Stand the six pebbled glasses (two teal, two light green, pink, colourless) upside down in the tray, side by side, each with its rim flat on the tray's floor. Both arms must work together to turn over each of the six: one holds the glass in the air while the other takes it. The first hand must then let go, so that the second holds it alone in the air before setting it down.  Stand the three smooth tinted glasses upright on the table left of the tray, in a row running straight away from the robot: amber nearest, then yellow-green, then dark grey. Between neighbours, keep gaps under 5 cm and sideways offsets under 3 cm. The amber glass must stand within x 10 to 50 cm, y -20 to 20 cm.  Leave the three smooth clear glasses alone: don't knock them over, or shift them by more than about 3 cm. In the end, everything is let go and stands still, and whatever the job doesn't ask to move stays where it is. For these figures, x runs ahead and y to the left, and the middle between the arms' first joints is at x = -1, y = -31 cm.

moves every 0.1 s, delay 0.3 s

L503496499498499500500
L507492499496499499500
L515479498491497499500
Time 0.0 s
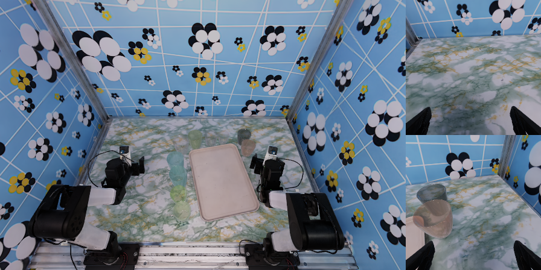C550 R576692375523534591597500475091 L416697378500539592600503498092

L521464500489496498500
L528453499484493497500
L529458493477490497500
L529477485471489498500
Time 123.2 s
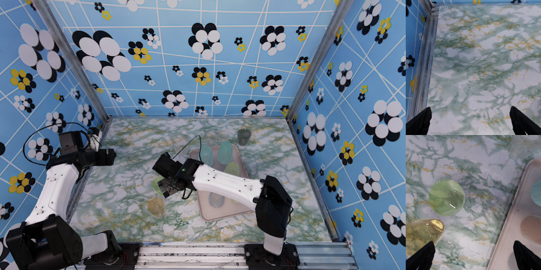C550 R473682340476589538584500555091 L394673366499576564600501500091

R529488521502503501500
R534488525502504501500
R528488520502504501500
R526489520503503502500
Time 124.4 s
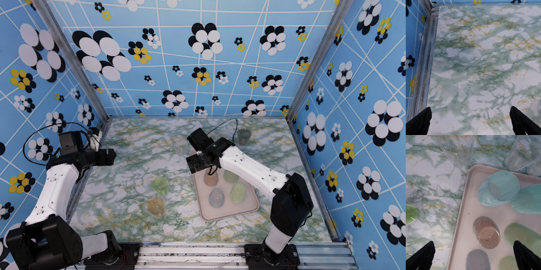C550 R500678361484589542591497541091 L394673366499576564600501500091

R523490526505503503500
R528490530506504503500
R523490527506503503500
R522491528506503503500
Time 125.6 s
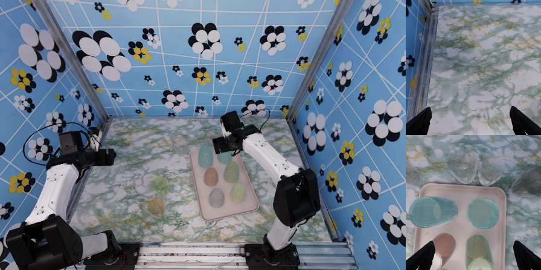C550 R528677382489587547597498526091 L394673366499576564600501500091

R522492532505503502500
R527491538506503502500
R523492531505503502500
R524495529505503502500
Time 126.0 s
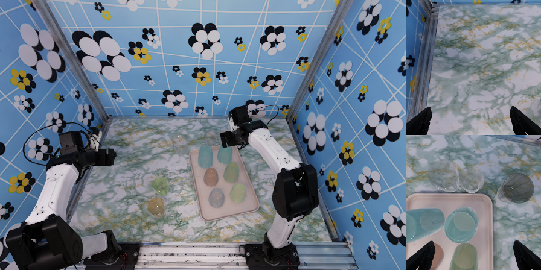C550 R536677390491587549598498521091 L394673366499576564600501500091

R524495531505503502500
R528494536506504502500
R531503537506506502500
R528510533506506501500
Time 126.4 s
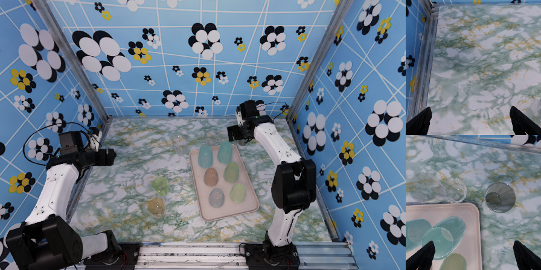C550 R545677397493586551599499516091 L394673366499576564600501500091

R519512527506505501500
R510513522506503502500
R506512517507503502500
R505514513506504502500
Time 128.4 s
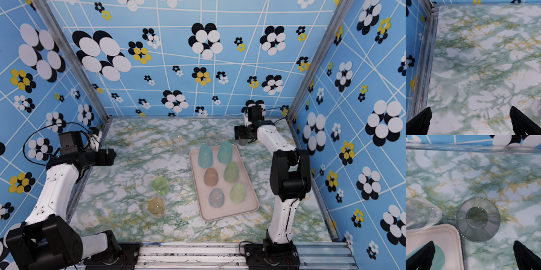C550 R556691409497583556600500505091 L394673366499576564600501500092

R502500501
hold
hold
hold
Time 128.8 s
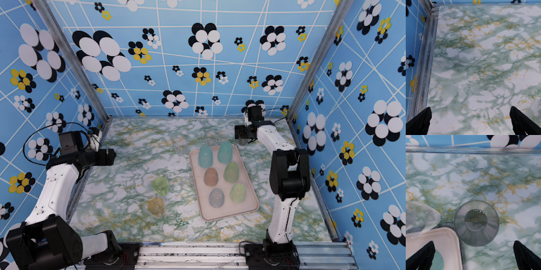C550 R556691411498582557600500503091 L394673366499576564600501500092

hold
R500503501
R501506504
R501513509
R501518514
R501520520
R500518524
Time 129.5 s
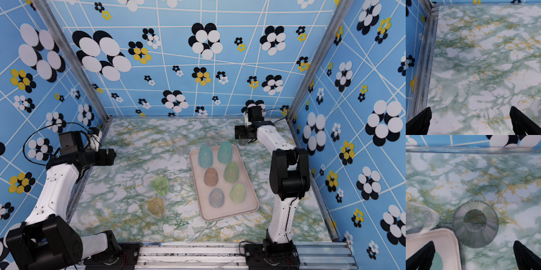C550 R557693411498582557600500502091 L394673366499576564600501500092

R499512526505499501500
R498507526506499501500
R497501522506499501500
R497496520505499500500
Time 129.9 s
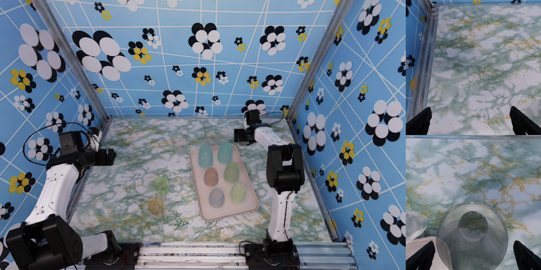C550 R558704414499585553600500502091 L394673366499576564600501500092

R498491515505499500500
R498488512504499501500
R497488509504499501500
R498489508503499501500
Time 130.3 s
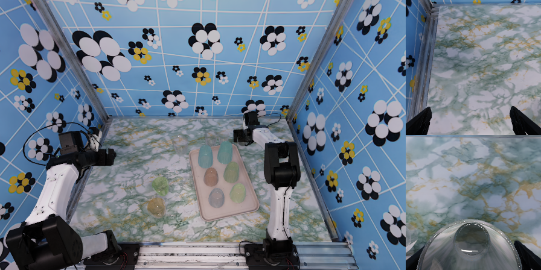C550 R558709418499584554600500502091 L394673366499576564600501500092

R498490508503499500500
R498490508503499500496
R498491506
R498496503
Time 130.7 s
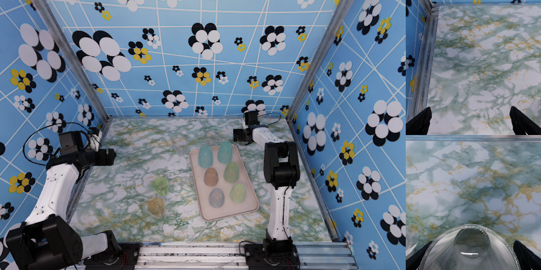C550 R558708419499583555600500502091 L394673366499576564600501500092

hold
hold
hold
hold
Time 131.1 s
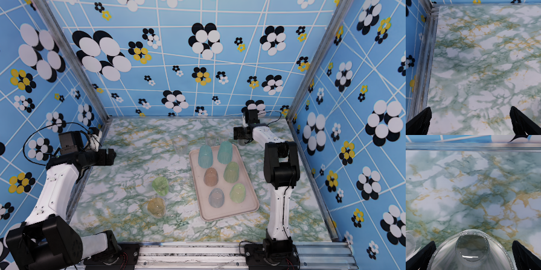C550 R557706421499582557600500502088 L394673366499576564600501500092

hold
hold
hold
hold
R500500500500500500495
R500499500500500500495
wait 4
R500500500500500500460
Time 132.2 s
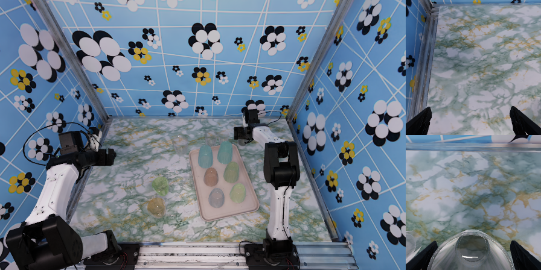C550 R557706421499582558600500502083 L394673366499576564600501500092

R500500500500500500460
R500500499500500500460
R500500499500500500460
R500500500500500500460
R500499499
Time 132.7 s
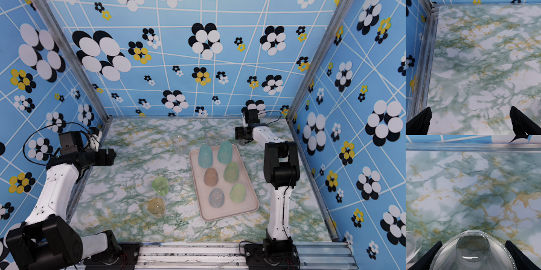C550 R557706421499582558600500502071 L394673366499576564600501500092

R500497499
R500488499
R499480498
R494463495
R490449492500499500490
R484433487501498500490
R477420482502498500490
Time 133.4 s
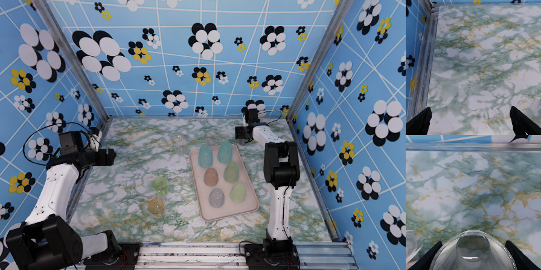C550 R557705421499582557600500502071 L394673366499576564600501500092

R481434483
R480435480501499500490
R482439476
R477438472498500500490
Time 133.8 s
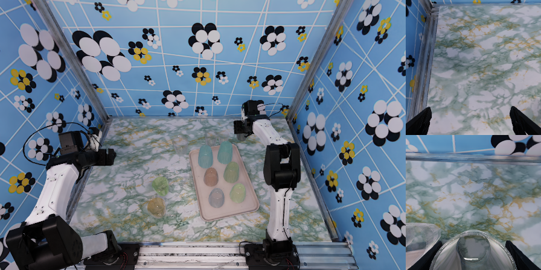C550 R553690420497582557600500505071 L394673366499576564600501500092

R470435468
R467449463499500500490
R467462461
R473474464498502500490
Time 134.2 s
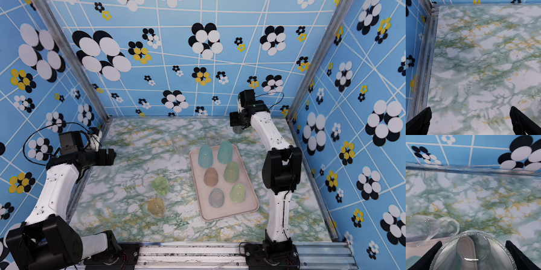C550 R545674417495581558600501508071 L394673366499576564600501500092

R473481467499502500490
R473486468
R470487467
R480488474501503500490
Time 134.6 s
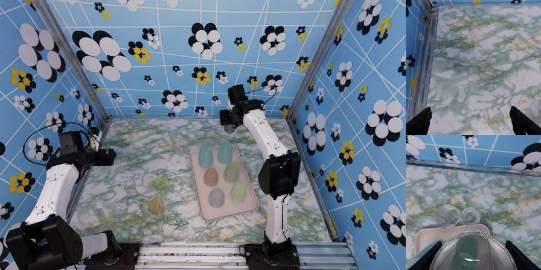C550 R532664409492582557599501512071 L394673366499576564600501500092

R480488475501503500490
R480489475501504500490
R475490471501504500490
R481490474501503500490
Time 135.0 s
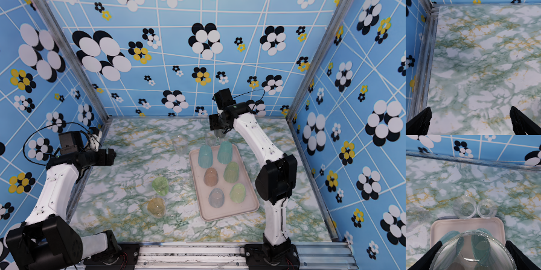C550 R520664401491583556599501515071 L394673366499576564600501500092

R480489474501503500490
R481488474502504500490
R477489472502504500490
R482488476502503500490
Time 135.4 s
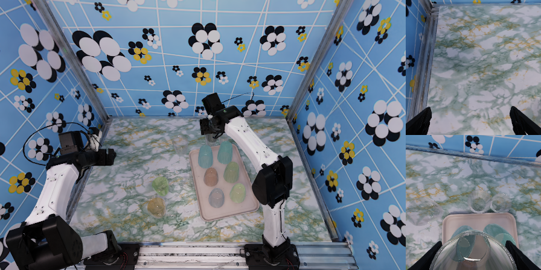C550 R510664395490583555599501516071 L394673366499576564600501500092

R482489475502503500490
R482489476502504499490
R477488473502504499490
R482488478502503500490
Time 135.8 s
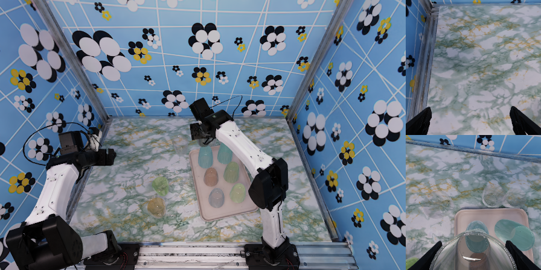C550 R500664389489583555598502518071 L394673366499576564600501500092

R480489480502503500490
R481495481501504499490
R475497479501504498490
R481500483500503498490
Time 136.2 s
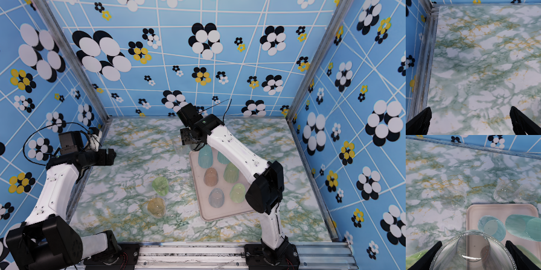C550 R491662381487582556598502520071 L394673366499576564600501500092

R479508484500503498490
R480513486500504497490
R479513488500504497490
R475520490501503498490
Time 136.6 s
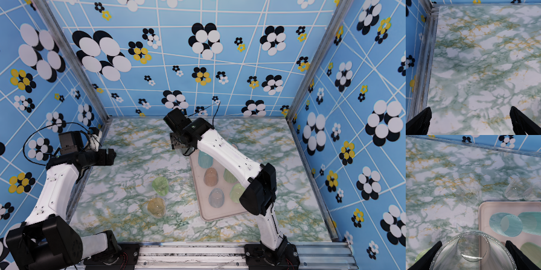C550 R481661376485582556598503521071 L394673366499576564600501500092

R476525493501503498490
R479528498502503498490
R477533503502503499490
R476536504502503499490
